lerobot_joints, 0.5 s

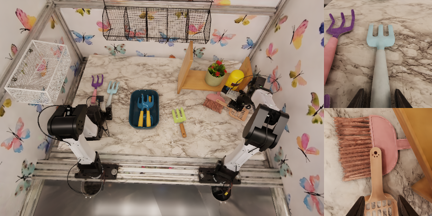R joints -22 104 74 -43 -19 -79, 383 -398 75, 37 21 -91, 82 -54 21, 46. L joints 5 104 15 63 6 2, 356 315 21, 89 -3 -46, -3 -100 0, 43. Camera -126 -6 914, 48 0 -88, 3 -100 2
{"right_j1.pos": -22.1, "right_j2.pos": 104.3, "right_j3.pos": 73.7, "right_j4.pos": -42.7, "right_j5.pos": -18.7, "right_j6.pos": -79.1, "right_grip.pos": 49, "left_j1.pos": 4.8, "left_j2.pos": 103.9, "left_j3.pos": 14.7, "left_j4.pos": 62.6, "left_j5.pos": 5.7, "left_j6.pos": 2.0, "left_grip.pos": 46}

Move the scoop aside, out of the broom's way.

{"right_j1.pos": -22.1, "right_j2.pos": 104.3, "right_j3.pos": 73.7, "right_j4.pos": -42.7, "right_j5.pos": -18.7, "right_j6.pos": -79.1, "right_grip.pos": 49, "left_j1.pos": 4.5, "left_j2.pos": 104.6, "left_j3.pos": 14.3, "left_j4.pos": 63.8, "left_j5.pos": 3.3, "left_j6.pos": 0.8, "left_grip.pos": 47}
